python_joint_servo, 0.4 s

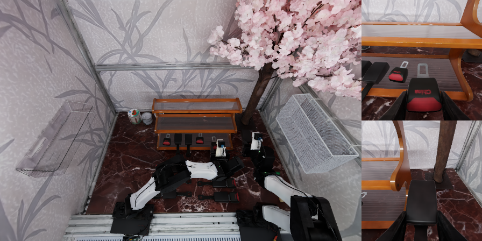R joints 1 69 18 33 -2 0, 356 -291 151, 95 5 -29, 5 -100 -1, 46. L joints -68 131 91 -6 -67 -45, 331 -119 111, 95 9 -29, 9 -100 1, 48. Camera -125 51 905, 63 5 -77, 6 -100 -1
right.servo_j([0.020, 1.197, 0.309, 0.582, -0.034, -0.004])
right.gripper.move(0.046)
left.servo_j([-1.195, 2.288, 1.583, -0.113, -1.175, -0.790])
left.gripper.move(0.048)

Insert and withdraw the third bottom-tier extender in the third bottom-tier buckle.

right.gripper.move(0.000)
left.servo_j([-1.047, 2.435, 1.648, 0.078, -1.025, -0.641])
left.gripper.move(0.005)
